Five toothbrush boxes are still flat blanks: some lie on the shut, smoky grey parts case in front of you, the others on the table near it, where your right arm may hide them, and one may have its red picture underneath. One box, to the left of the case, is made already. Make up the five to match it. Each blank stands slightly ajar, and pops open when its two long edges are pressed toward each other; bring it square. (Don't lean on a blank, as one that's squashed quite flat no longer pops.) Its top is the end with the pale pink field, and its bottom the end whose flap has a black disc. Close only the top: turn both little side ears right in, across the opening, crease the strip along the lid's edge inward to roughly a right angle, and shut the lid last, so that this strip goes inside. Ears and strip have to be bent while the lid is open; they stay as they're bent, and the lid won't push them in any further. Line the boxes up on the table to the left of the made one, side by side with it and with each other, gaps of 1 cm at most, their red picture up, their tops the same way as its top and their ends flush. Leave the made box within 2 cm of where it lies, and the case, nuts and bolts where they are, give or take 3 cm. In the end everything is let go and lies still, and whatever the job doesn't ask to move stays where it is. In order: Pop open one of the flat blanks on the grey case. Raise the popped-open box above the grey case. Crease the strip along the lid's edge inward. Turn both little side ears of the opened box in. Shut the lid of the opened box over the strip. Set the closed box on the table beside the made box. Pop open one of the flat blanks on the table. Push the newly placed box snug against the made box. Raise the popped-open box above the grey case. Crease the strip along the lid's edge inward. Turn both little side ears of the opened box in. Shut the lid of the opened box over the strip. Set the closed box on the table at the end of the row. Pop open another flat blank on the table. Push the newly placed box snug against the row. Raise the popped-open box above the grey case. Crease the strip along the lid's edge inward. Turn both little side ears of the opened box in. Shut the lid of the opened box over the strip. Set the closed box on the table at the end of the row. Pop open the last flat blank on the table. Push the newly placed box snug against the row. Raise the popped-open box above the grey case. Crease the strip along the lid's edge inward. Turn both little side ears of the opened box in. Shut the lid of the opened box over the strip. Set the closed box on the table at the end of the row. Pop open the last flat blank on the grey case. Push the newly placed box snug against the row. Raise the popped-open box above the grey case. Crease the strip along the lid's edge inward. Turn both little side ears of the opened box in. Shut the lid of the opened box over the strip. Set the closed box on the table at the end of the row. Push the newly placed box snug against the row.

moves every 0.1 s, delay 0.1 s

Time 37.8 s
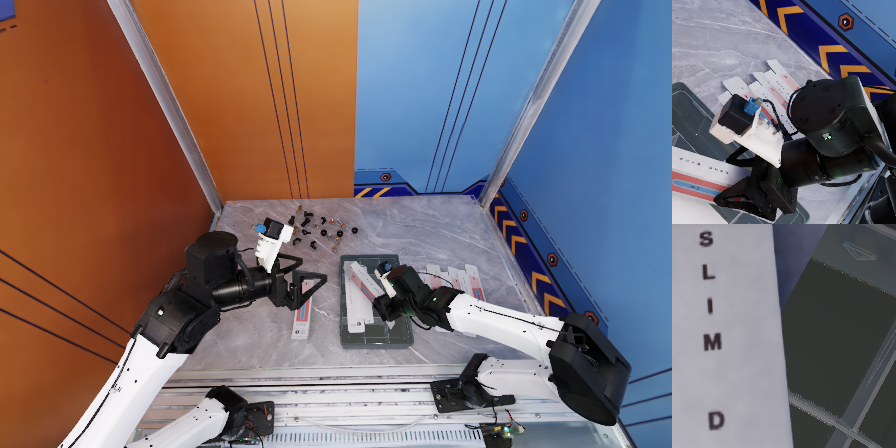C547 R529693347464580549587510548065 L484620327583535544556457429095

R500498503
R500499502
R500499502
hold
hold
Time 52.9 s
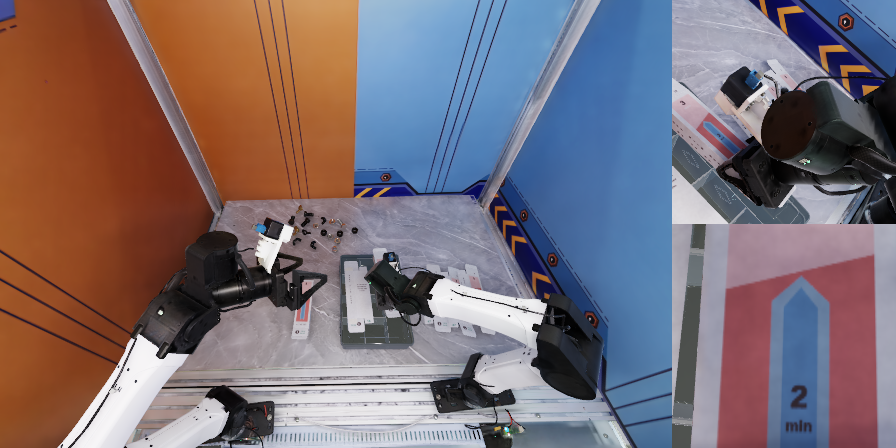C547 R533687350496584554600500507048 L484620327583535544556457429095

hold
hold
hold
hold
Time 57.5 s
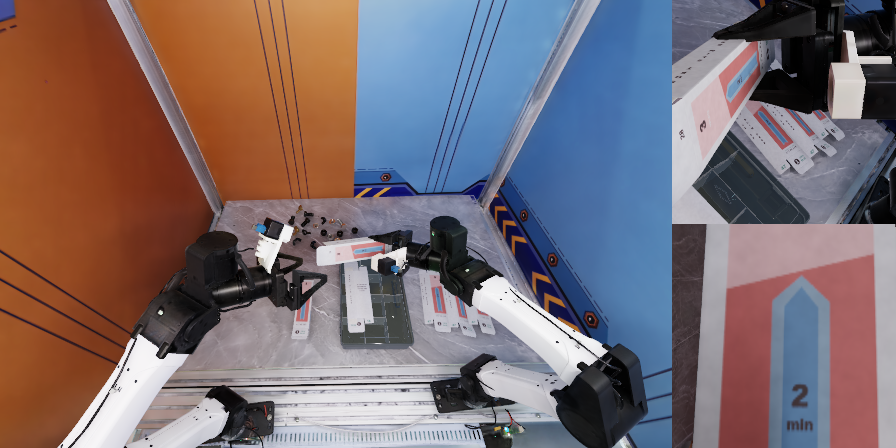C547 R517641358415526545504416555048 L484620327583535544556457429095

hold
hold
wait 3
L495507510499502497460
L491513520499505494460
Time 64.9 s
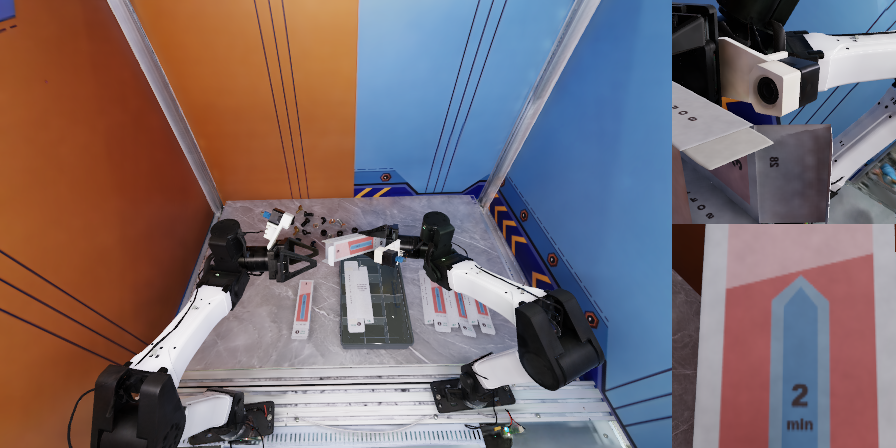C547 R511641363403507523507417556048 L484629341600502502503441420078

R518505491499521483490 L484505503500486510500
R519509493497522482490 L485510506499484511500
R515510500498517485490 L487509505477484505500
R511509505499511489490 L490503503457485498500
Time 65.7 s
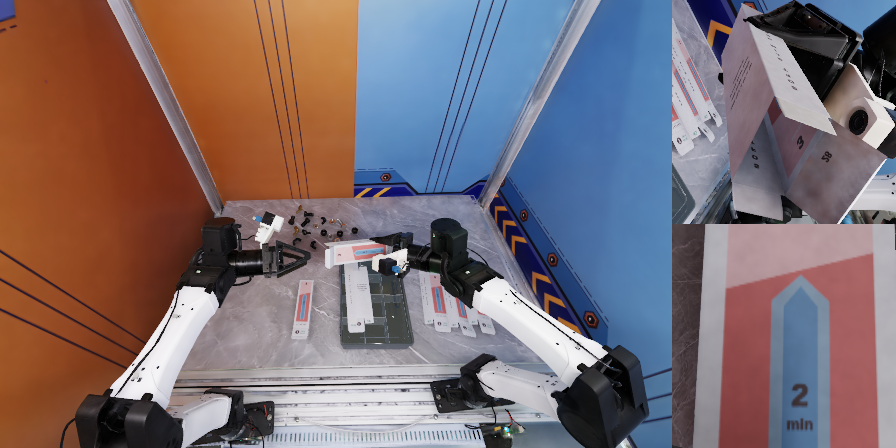C547 R517642358415527545505419558048 L480632342597515517520408466078

R499494504504500499490 L495491500424485483500
R499496503 L495491500423485483500
R499497502 L505493502445488487500
L513494504466491492500
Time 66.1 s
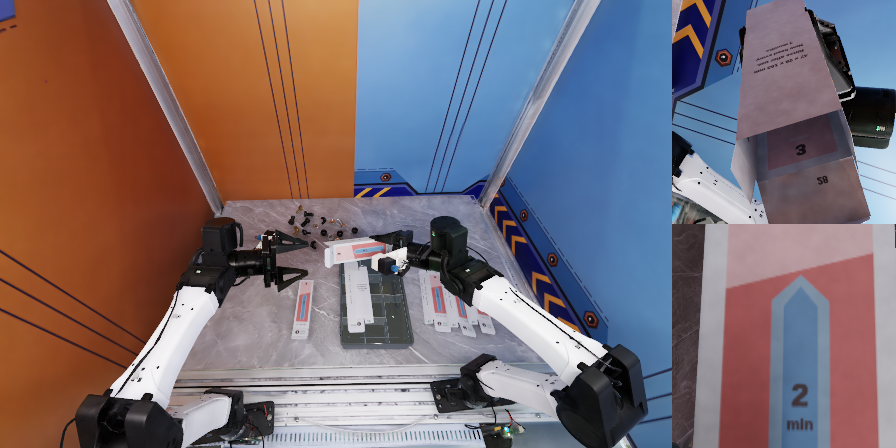C547 R517641359415526546504417555048 L480632341597516518507408539078

L516494505484494496500
L515498506493496497500
L511500509496495498500
L509503510498495499500
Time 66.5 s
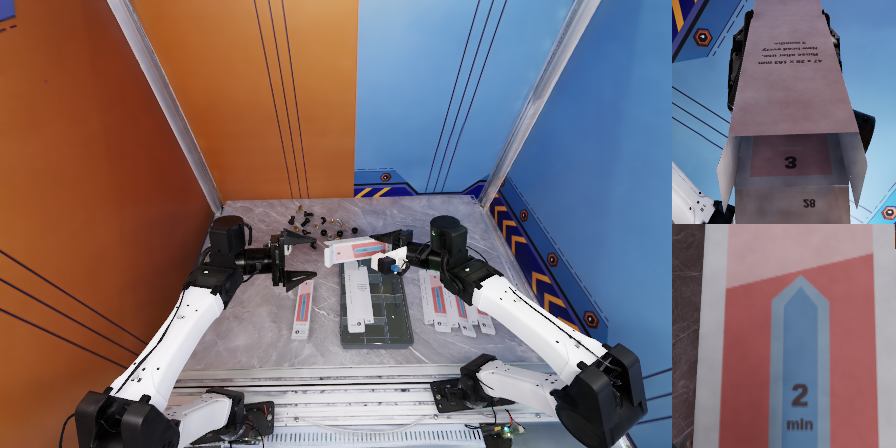C547 R517641359415526546504417555048 L485630341597516518503418557078

L507504510498496499500
L505503509499496499500
L504503508500497499500
L505503507500497499500
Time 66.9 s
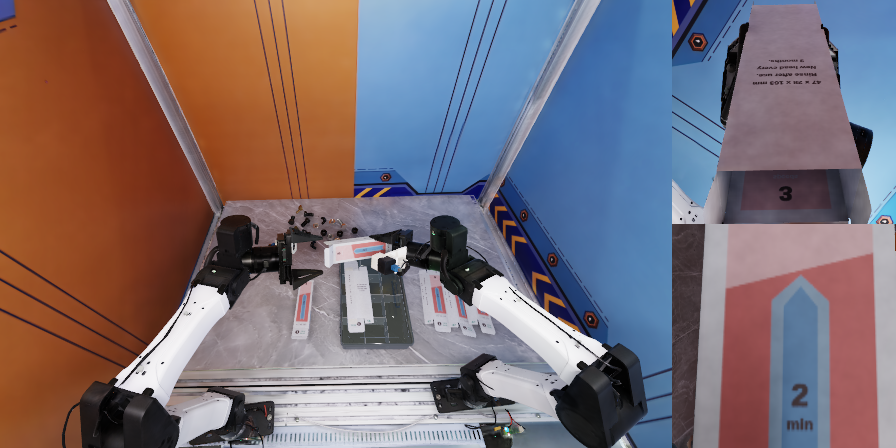C547 R517641359415526546504417555048 L489631343597516519502419558078

L506503507
L504503506
L501502505
L498502504
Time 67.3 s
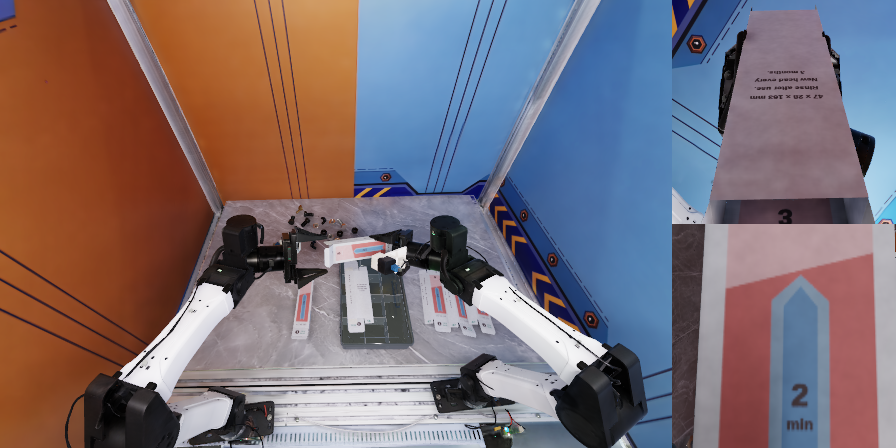C547 R517641359415526546504417555048 L491632344597516519502418558078

L498501503
L498502503
L498500502
L498499501
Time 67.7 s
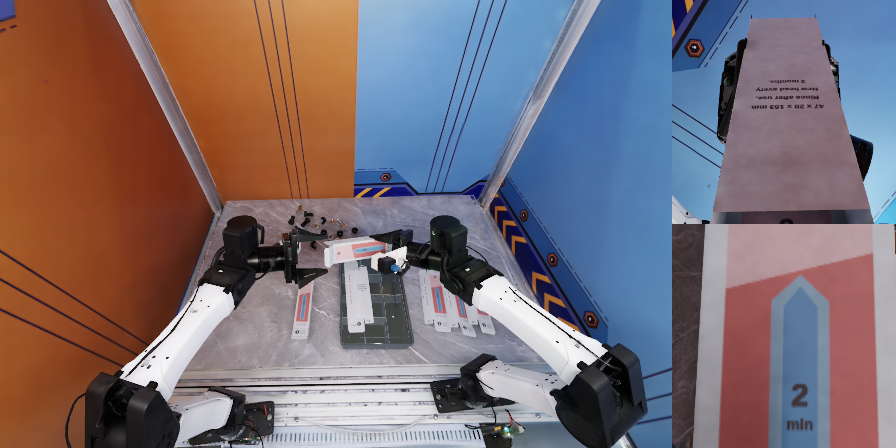C547 R517641359415526546504417555048 L491632345597516520501419558078

L499498500
hold
L499498499
L499498499
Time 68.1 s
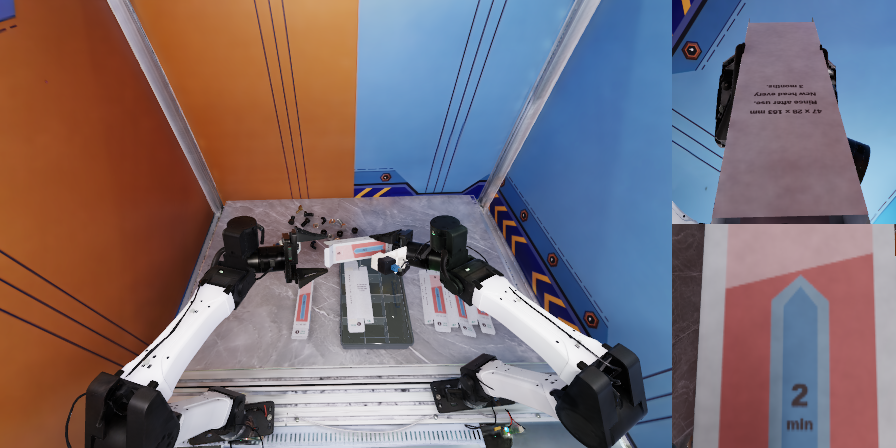C547 R517641359415526546504417555048 L491632345597515521500419558078

L499498499
L500499498
L500499498
L500499498
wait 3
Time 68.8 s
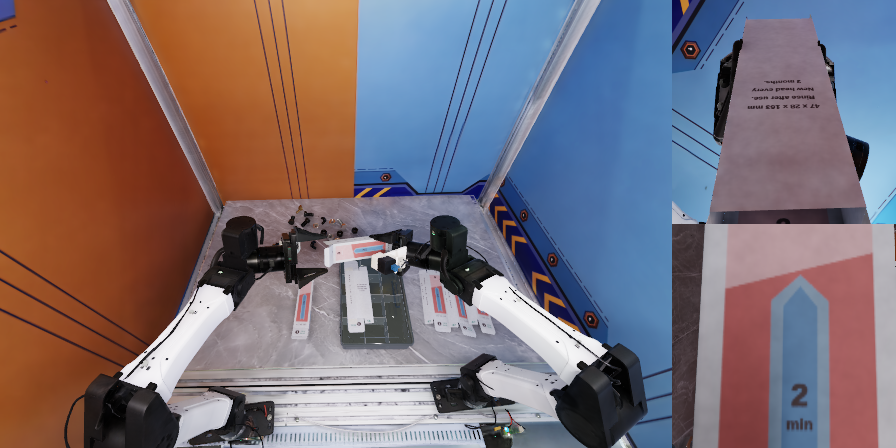C547 R517641359415526546504417555048 L491632345597515521500419558079

hold
L502501502
L504501505
L504501506
L502501506
L501501505
L501500504
L501500504
L501500504
L501500504
L501500504
L501499503
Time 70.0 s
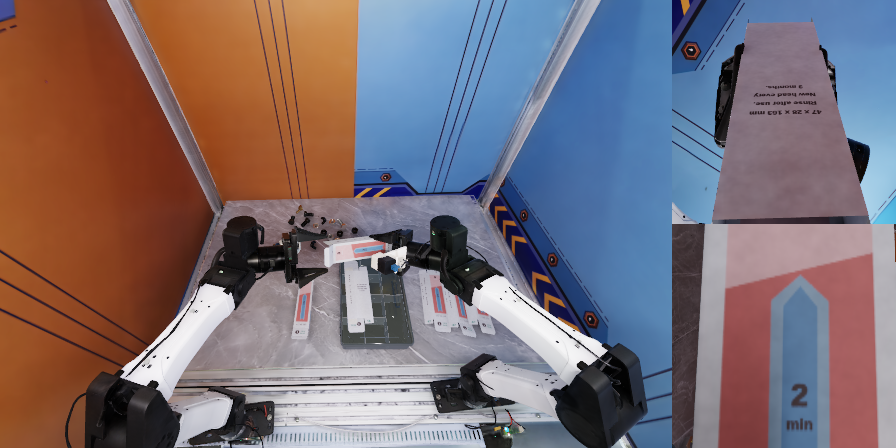C547 R517641359415526546504417555048 L491633345597515521500419558079

L500498502
L500496501
L500496501
L500497501
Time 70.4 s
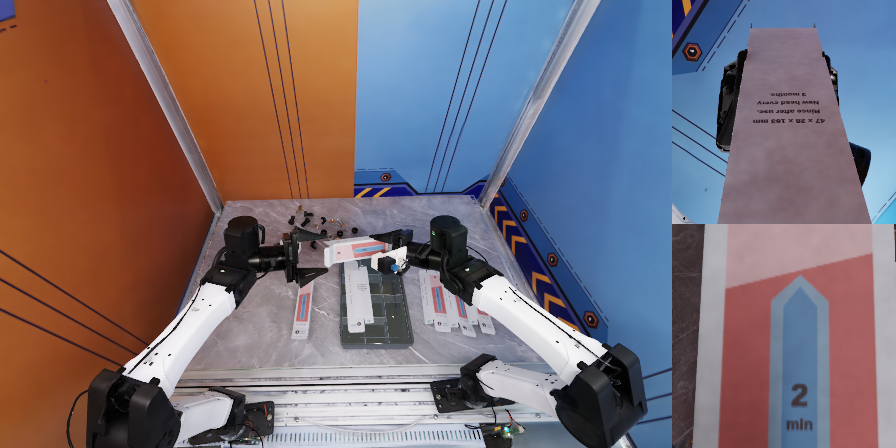C547 R517641359415526546504417555048 L491633346596516521500419559079

L500498501
hold
hold
L501500500500500500460
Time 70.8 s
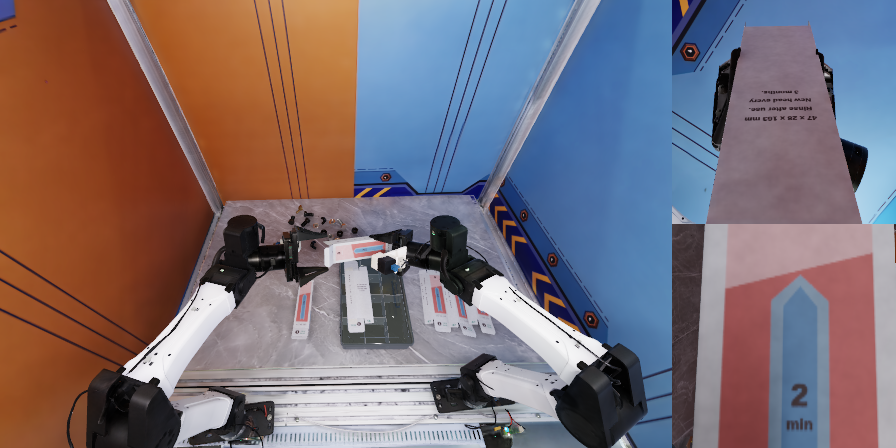C547 R517641359415526546504417555048 L491632346597515521500419558079

L502500500500500500460
L502500500500500500465
L501501500500500500486
L502501500499500500492
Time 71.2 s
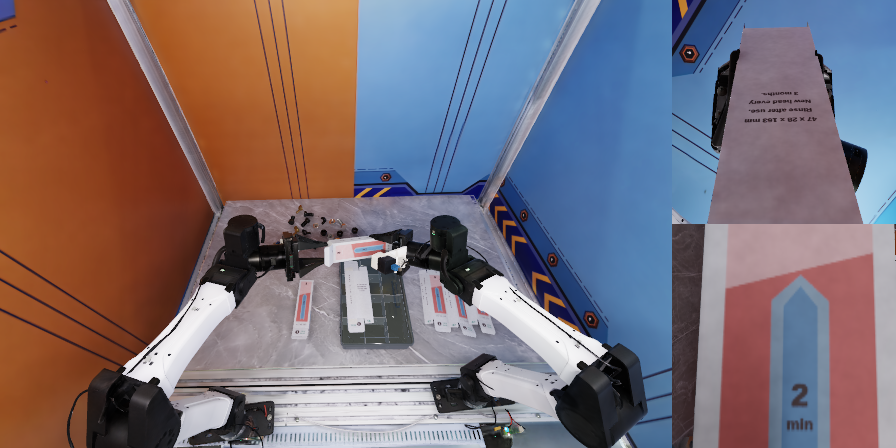C547 R517640359415526547505417555048 L491632346596515522500418558031

L504501500
L507502502
L510503503
L511504503
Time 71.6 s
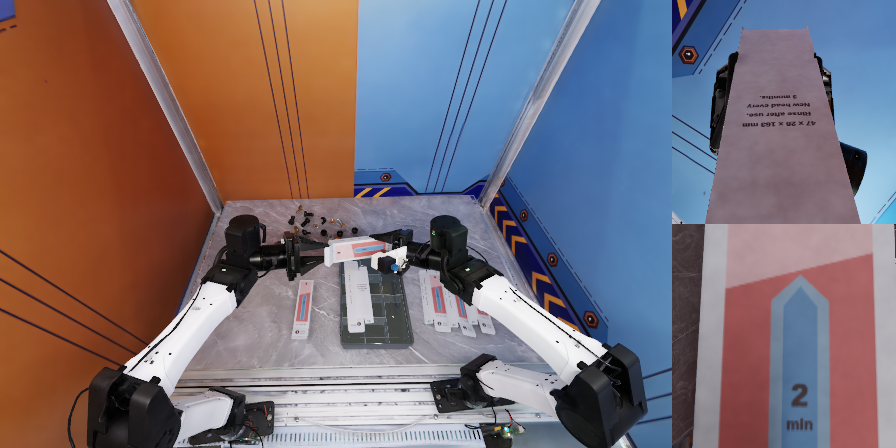C547 R517640359415526547505417555048 L492632347596515522500418558027

L511504503
R499500498 L509503501
R498499497 L508502499
R497499496501497501490 L499499494
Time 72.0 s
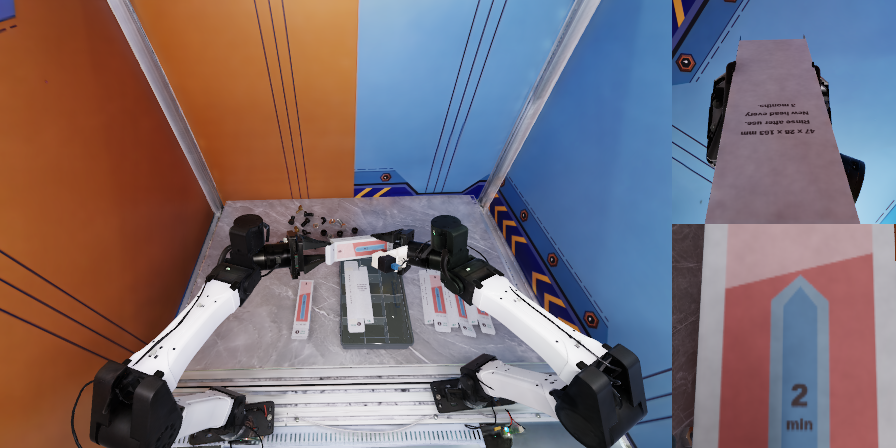C547 R518641360417527548505417555048 L494633349596516524499419558027

R496498495501497501490 L491496490
R496498495501497501490 L485495488
R496498495501497501490 L482494485500503500500
R499499498 L482494486
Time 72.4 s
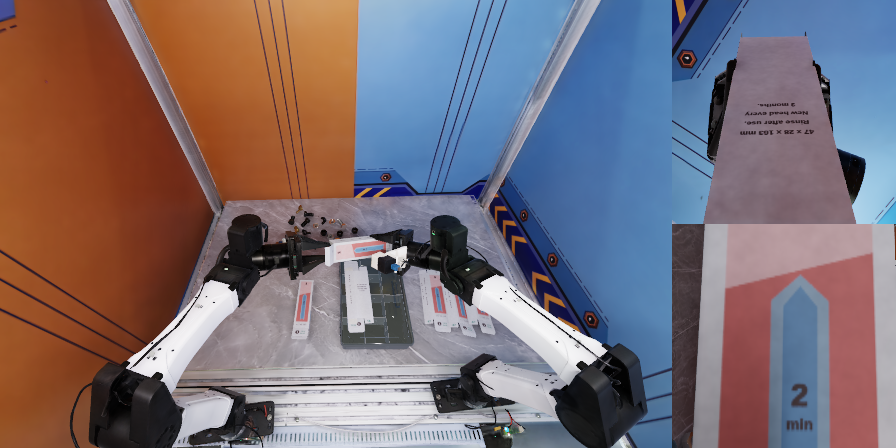C547 R517641359415526546504417555048 L492633348596516523499419558027

R502501501 L487496487
R503502502 L490497487500502501500
R503502503 L490496488500501501500
R503503502 L489495488500499502500
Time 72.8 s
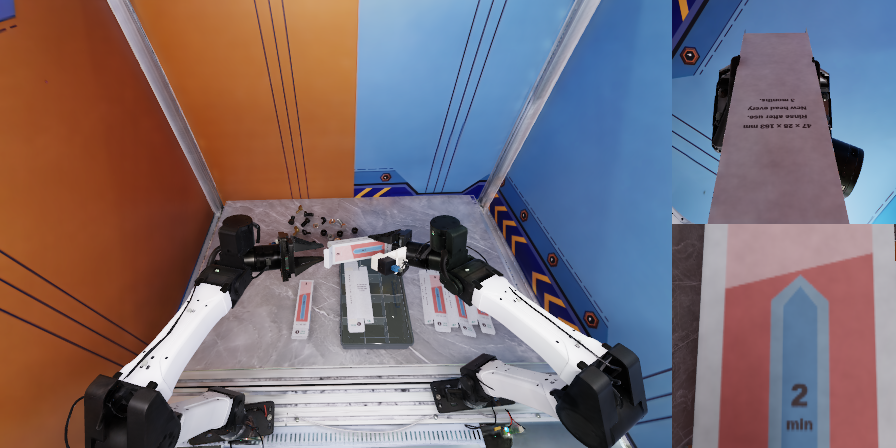C547 R516640358414525545504416555048 L488632346596516523500419558027

R502503502 L489493488
R502503501 L489494488500499502500
R502503501 L489496490500498502500
R502503501 L492498492
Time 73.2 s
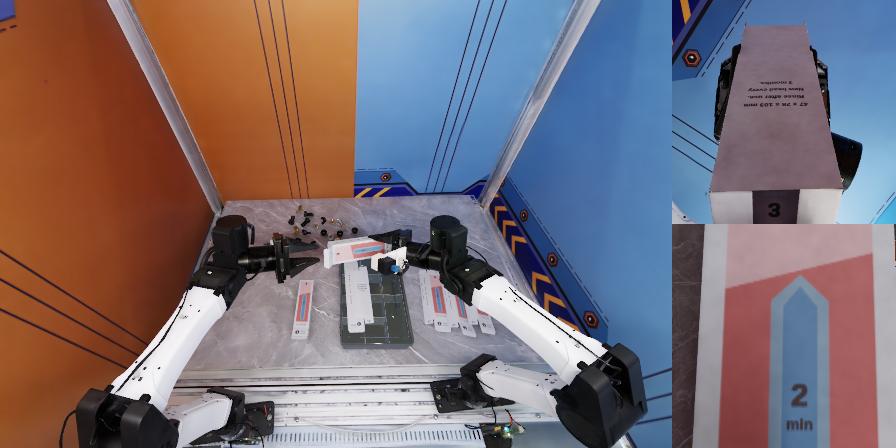C547 R516640358414525545504416555048 L486630344595517524500418558027

R501503501 L494499494
R501502501 L496500495
L496500496
L496499496
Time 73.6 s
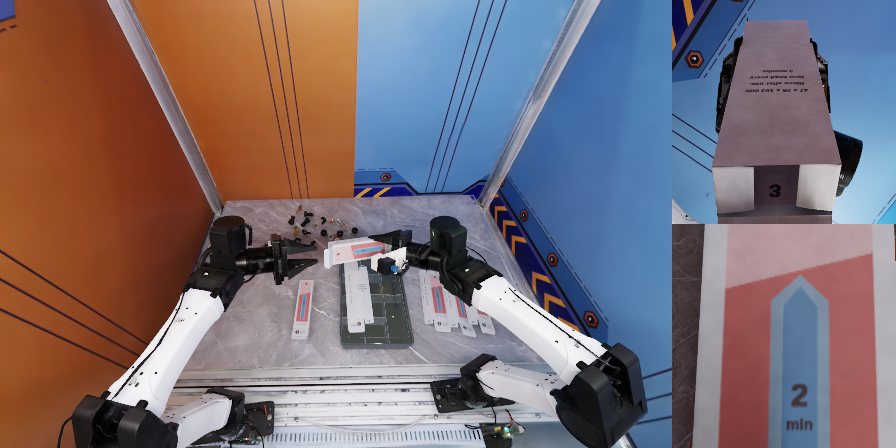C547 R517641358415526546504416555048 L485630343595518525500419558027

L496499496
L496499497
L497500498
hold
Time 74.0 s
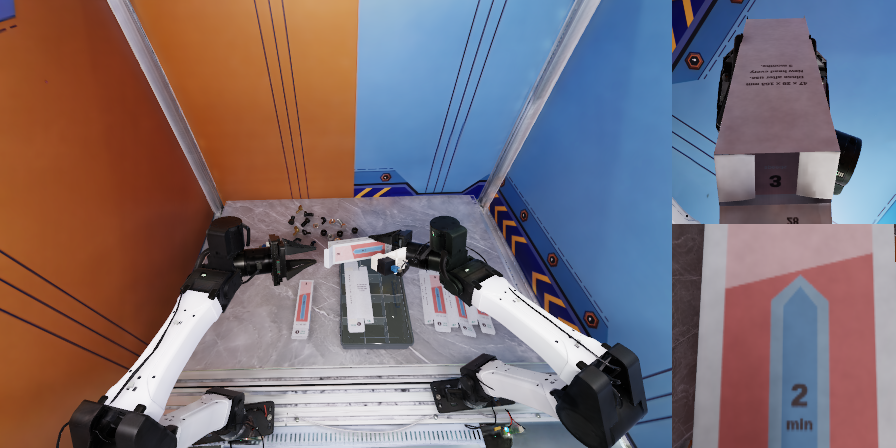C547 R517641358415526546504416555048 L484630343595518526500418558027

hold
hold
hold
L498495492499497502500
L496491484500494504500
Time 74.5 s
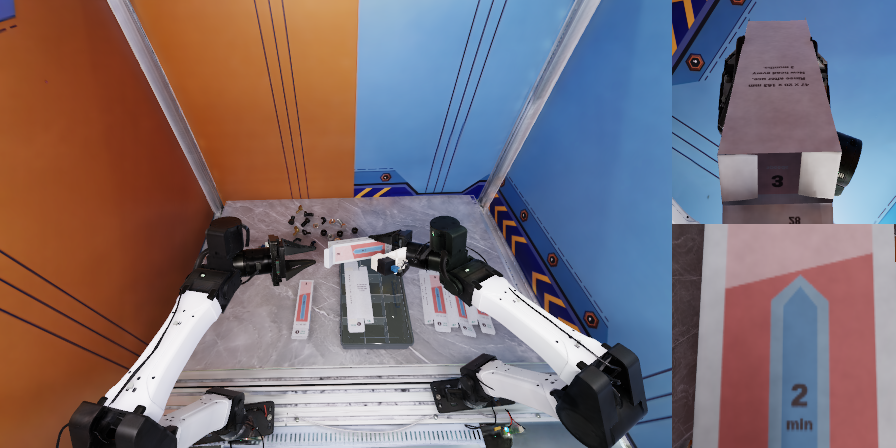C547 R517641358415526546504416555048 L484630342595519526500419558027

L502486478500492505500
L510483476500491506500
L521489483499491506500
L526497493496489507500
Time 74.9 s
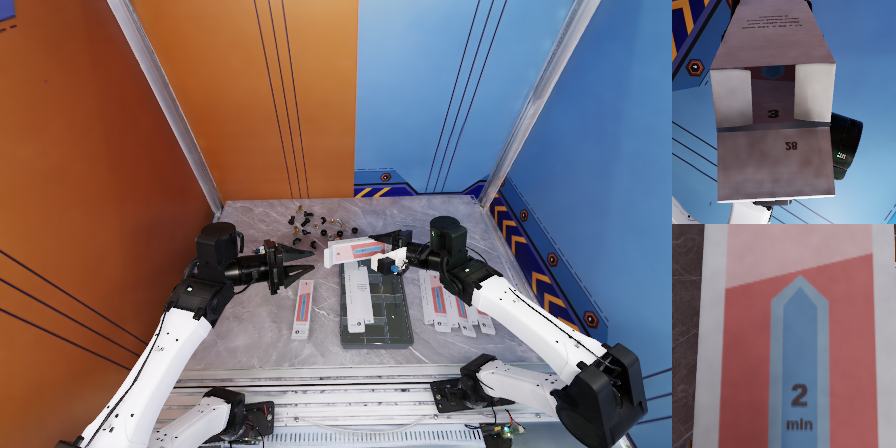C547 R517641358415526546504416555048 L485624334593521531501416555027

L529506507495487506500
L530510516496486506500
L521512524496487504500
L513510528498489502500
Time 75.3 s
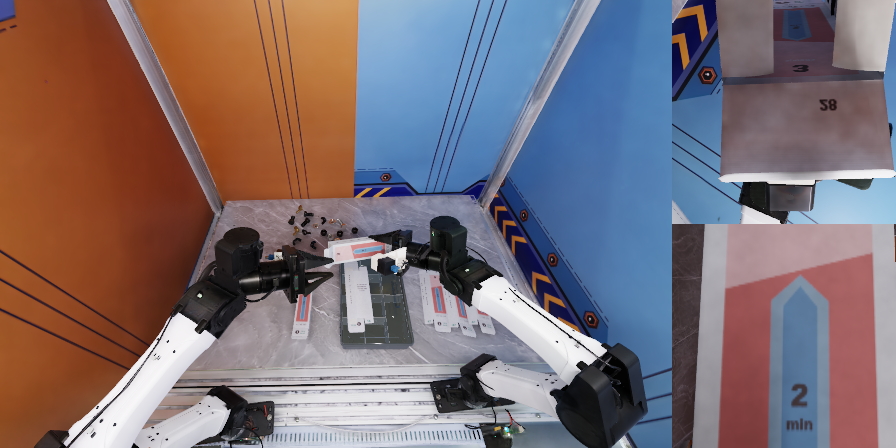C547 R517641358415526546504416555048 L496625331590529533505418557027

L499506528500493499500
L491503526502496497500
L486504523502500496500
L486509520502503496500
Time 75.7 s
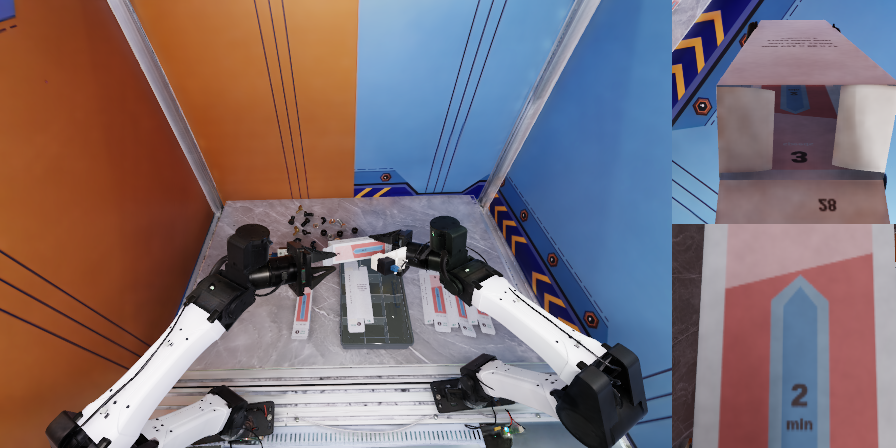C547 R517641359415526546504416555048 L495628338587530540501419559027

L491515517501506496500
L496517516500508496500
L503515514500507497500
L507513513501505498500
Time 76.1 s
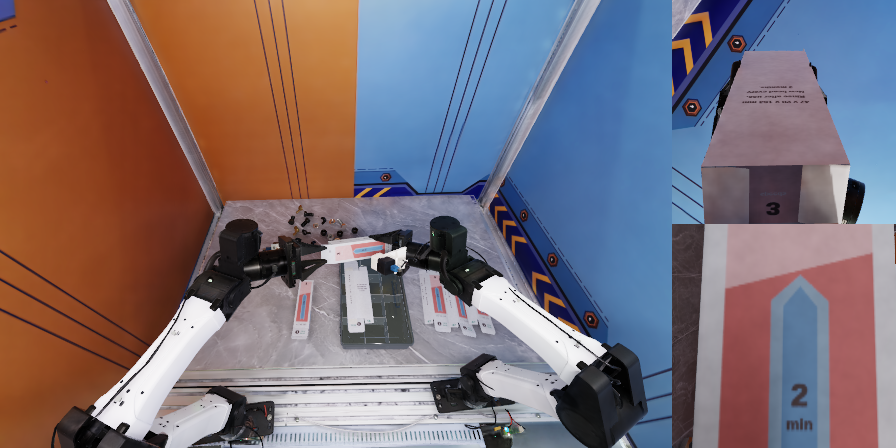C547 R517641359415526546504416555048 L491630343589526537500419558027

L510511510501503499500
L512511510
L513510509
L512510508
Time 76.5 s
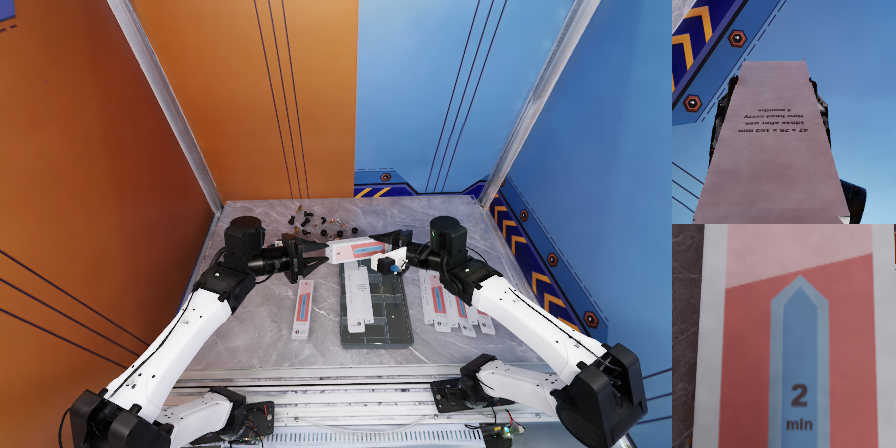C547 R517641359415526546504416555048 L492631346590525535500418558027

L509508506
L506508505
L499506501
L492504497
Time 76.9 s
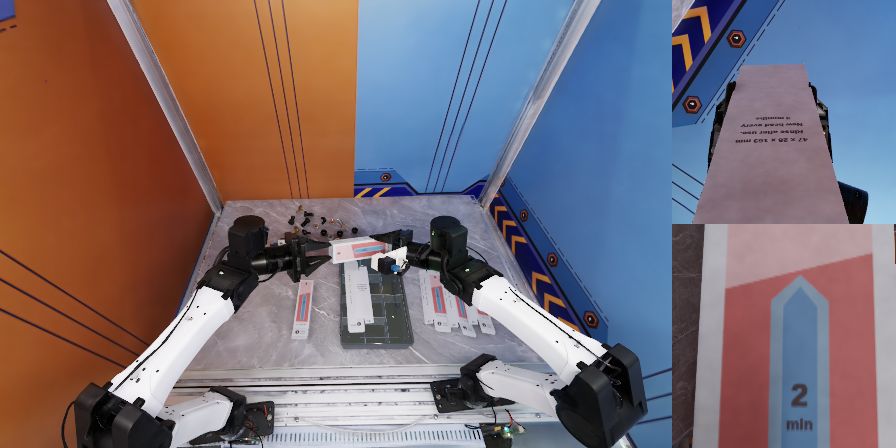C547 R517641359415526546505416555048 L493632347590525535500418557027

R494506499498504500490 L480504495497497505500
R488512499496509499490 L469505493495495509500
R481518501493515499490 L464508495493493515500
R480520506492521499490 L464509498493492518500
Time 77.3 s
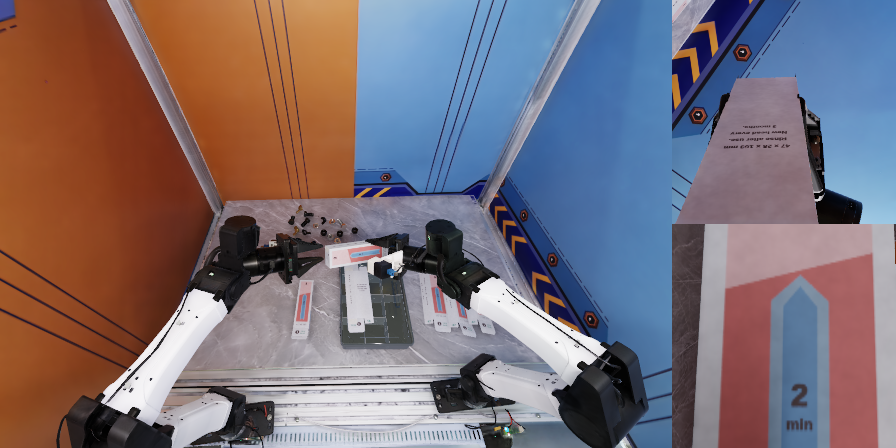C547 R513643356415528545503418557048 L487632347587530538502419559027

R480520511492526500490 L465515501492492522500
R481523515491529499490 L465523504490491524500
R481524517490531499490 L466530509490490526500
R481521518491532500490 L468535511490490527500
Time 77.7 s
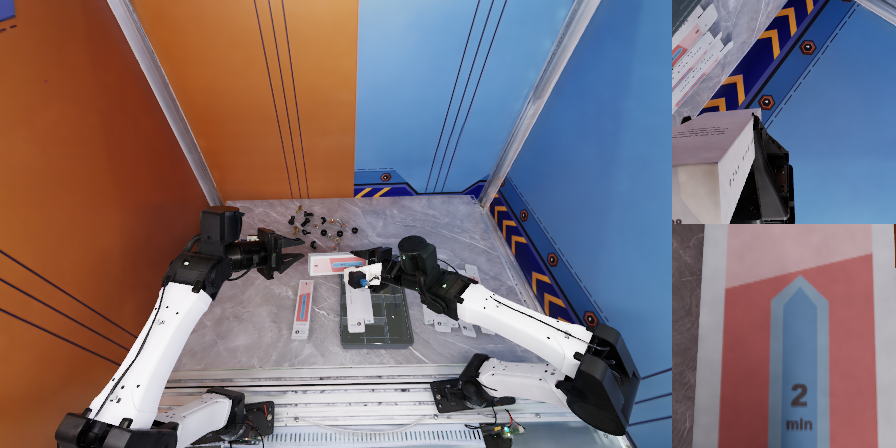C547 R504651353423536553508423563048 L476630348577545545510421561027

R479515518492532501490 L471537512492490528500
R477506518494532503490 L472535514494490528500
R475501517495532504490 L474534514497491529500
R476504515495531503490 L476531513499492528500
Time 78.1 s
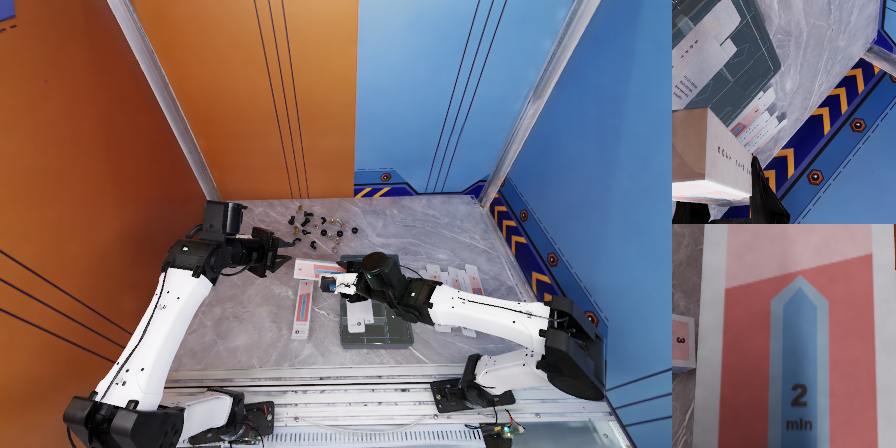C547 R494660353438545564518429568048 L468638352559564549523429566027

R487503513496525503490 L483524509499494522500
R491505512497523502490 L484520508500495519500
R493503511497521502490 L484517508501495518500
R488502510497520501490 L486516508501496517500
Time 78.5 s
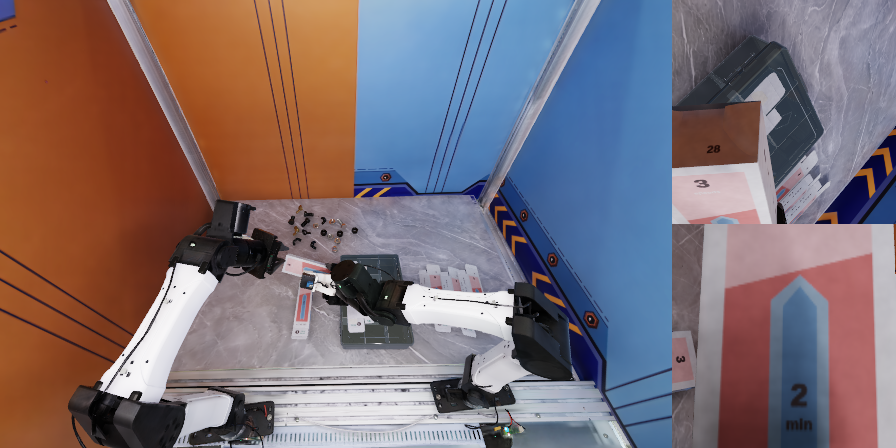C547 R487664354450549572531433567048 L463643354543574552533433567027

R488503507498517501490 L488516507501496515500
R492503507498515500490 L489516506500497513500
R496503507499513500490 L490516505500497511500
R496502507500512500490 L492516504499498510500
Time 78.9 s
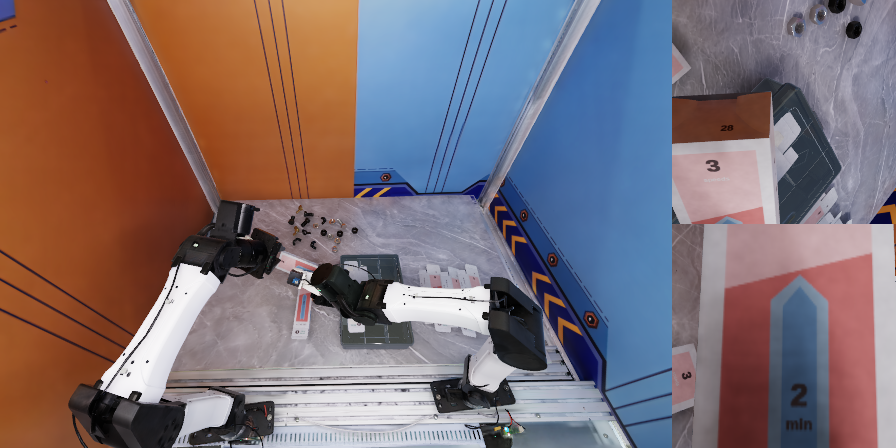C547 R481665355458552574538436566048 L460645355533576556539435565027

R495501506500511500490 L493516504499498510500
R494501505500511500490 L494515504500498509500
R494501505500510500490 L494516503499498509500
R496501505501509500490 L495515503499498507500
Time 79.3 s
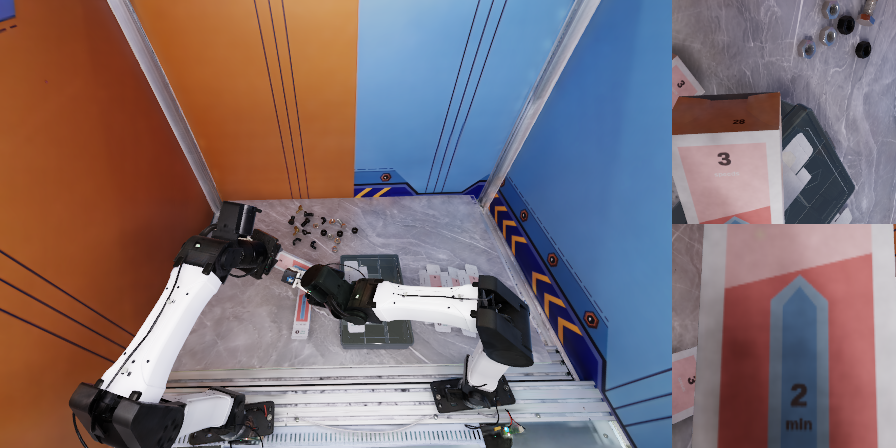C547 R479667355462554575542437566048 L458646356528578557542437565027

R499500505502508500490 L496511503500499506500
R501499506502507500490 L498510503499499505500
R501497506503506500490 L499509503499499504500
R500496506503505500490 L500509502499499503500
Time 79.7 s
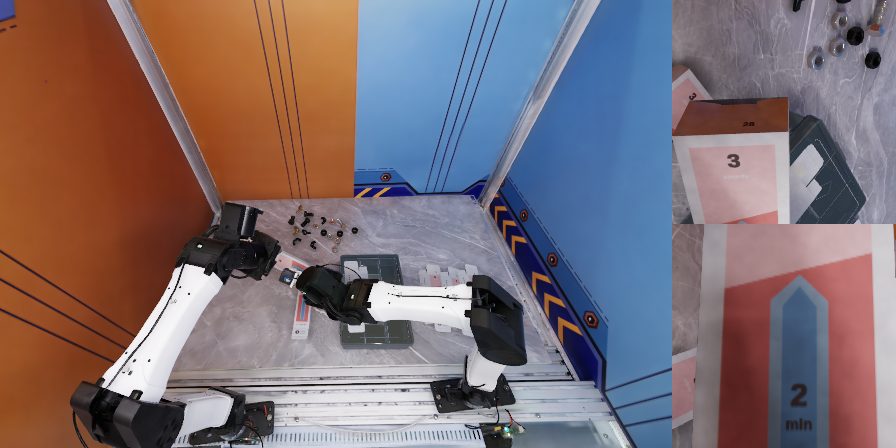C547 R479668355464555576543438565048 L457647356525578557544439565027

R500496506503505500490 L500509502499499503500
R500497505502505500490 L500509502
R501498503502503500490 L499507502
L499504502
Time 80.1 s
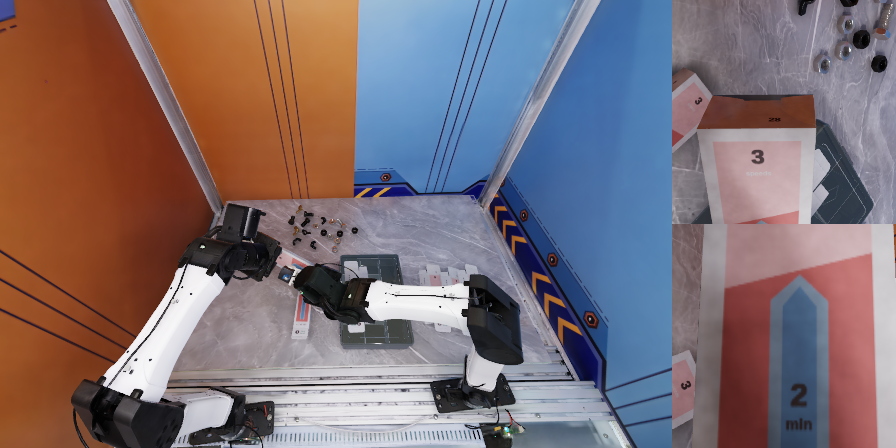C547 R478667356467553578546437563048 L457649356523579557545440566027

L500502502
hold
hold
hold
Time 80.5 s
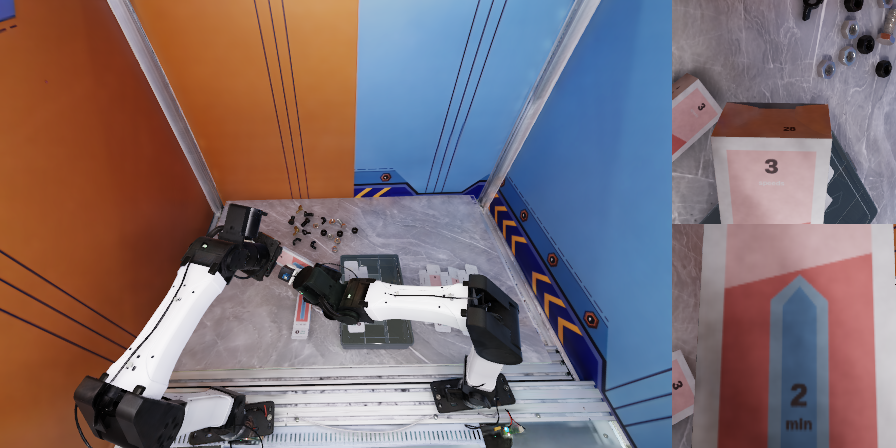C547 R479666356468553579547436561048 L457650357522580557545440566027

hold
hold
L500500499500500499540
L500500499500500499540
L500500499500500499524
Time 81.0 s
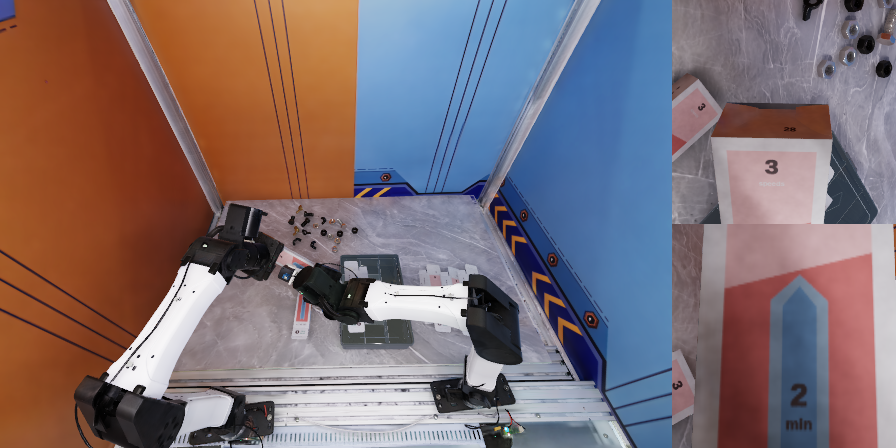C547 R479666356468553579547436561048 L457650357522580557545440566055

hold
hold
hold
hold
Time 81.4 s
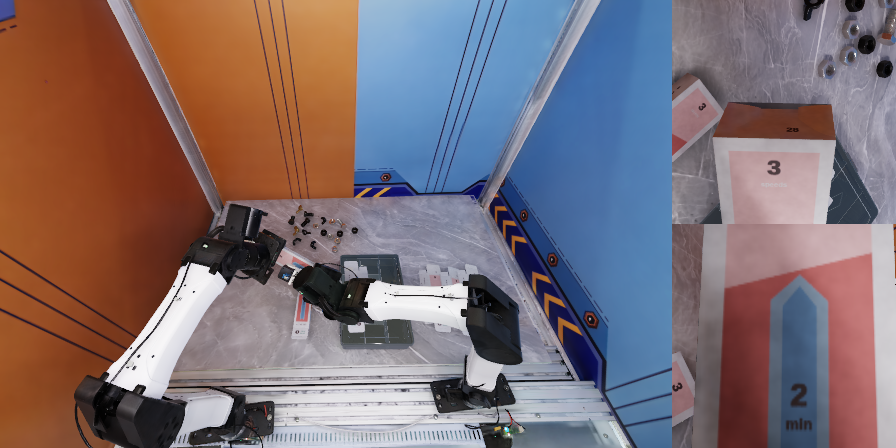C547 R479666356468553579547436561048 L457650357522580556545441566067

L501504502
L502509506501501500500
L502513509
L502513511
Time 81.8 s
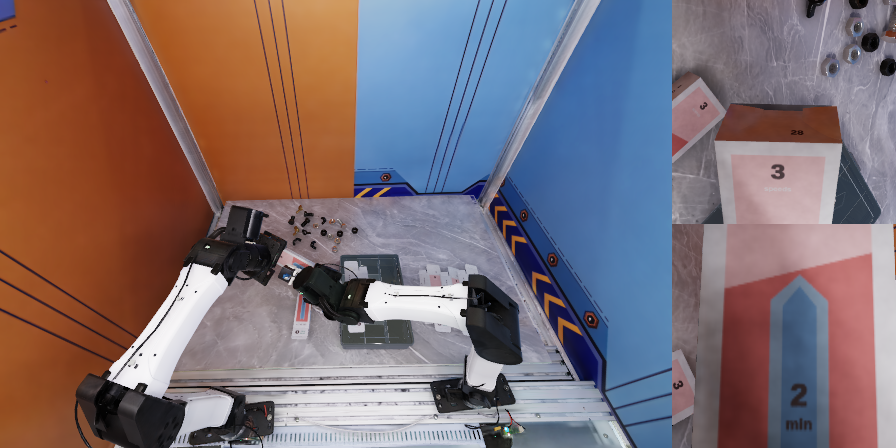C547 R479667356468553579547436561048 L457652357522580556545441567067

L503514513502502501500
L503516514
L503512511
L503510511
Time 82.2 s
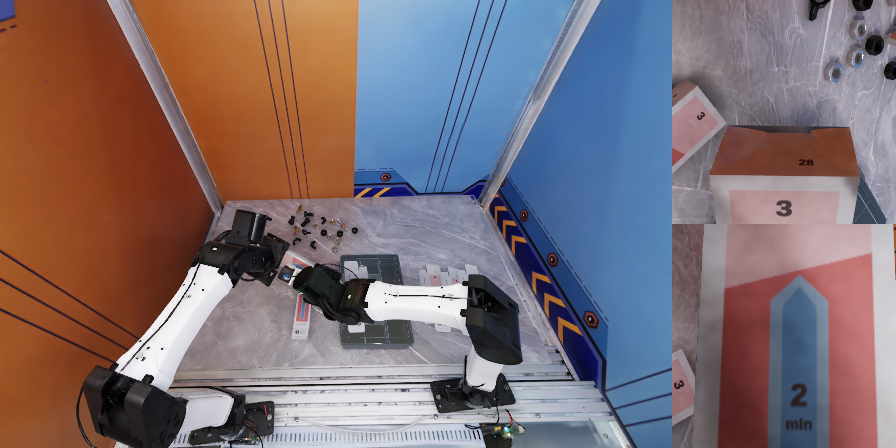C547 R479667356468553579546436562048 L458657359523579556546440566067

L502508510
L502510510
L502509507
L502508507
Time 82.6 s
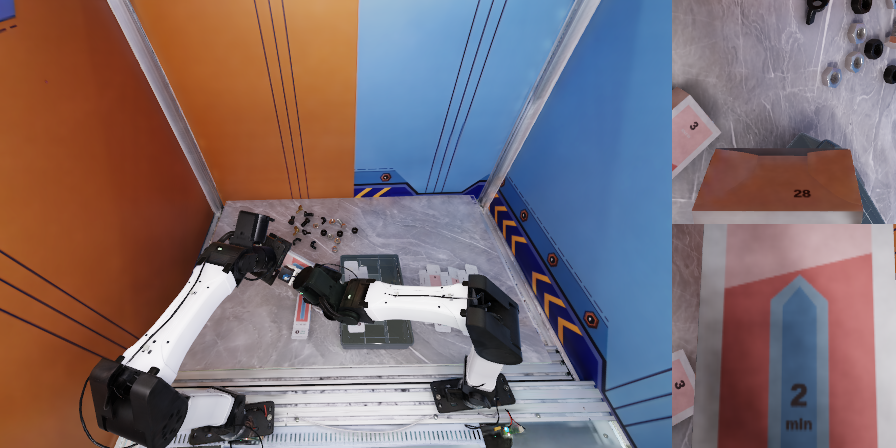C547 R479667356468553579546436562048 L458659362523579557546440565067

L502508507
L502509508
L502511508
L501509507
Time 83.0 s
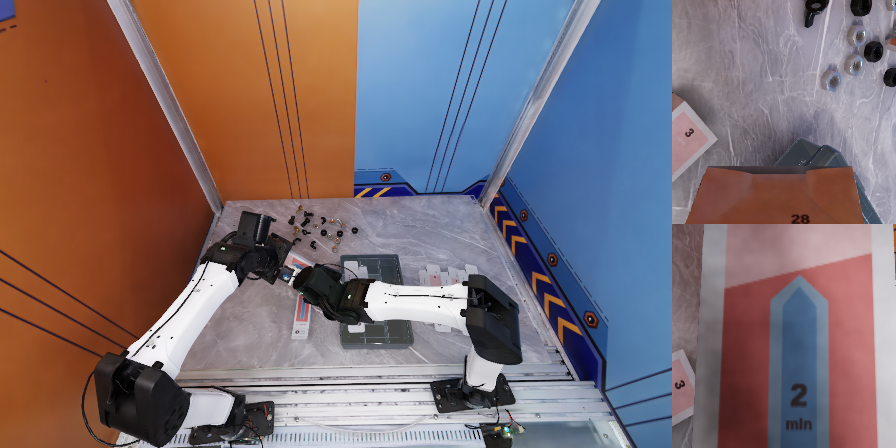C547 R479667356468553579546436562048 L459661363523579557545439565067

L500506505
L500504503
L500503502
L500504502
